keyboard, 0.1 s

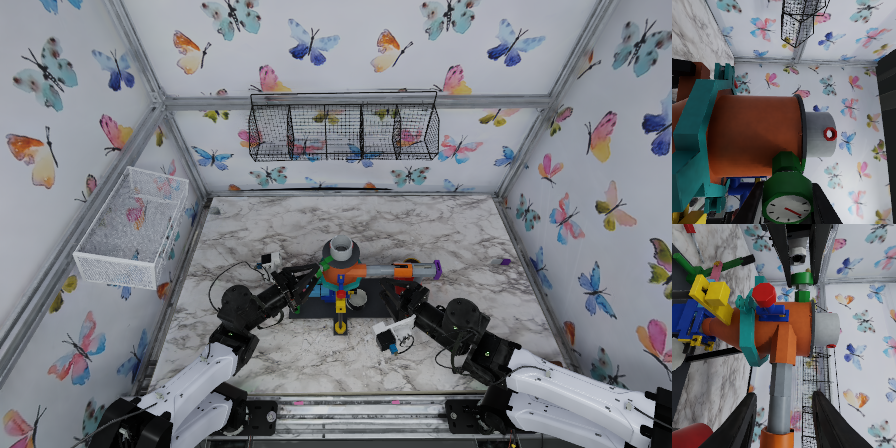R 110 643 333, -72 13 68, -6 -99 12, 46. L -52 632 371, 81 -8 58, -10 -100 0, 32. Camera 881, 0 77 63, 100 0 0

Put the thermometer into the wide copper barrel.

L> i3 j2 x12
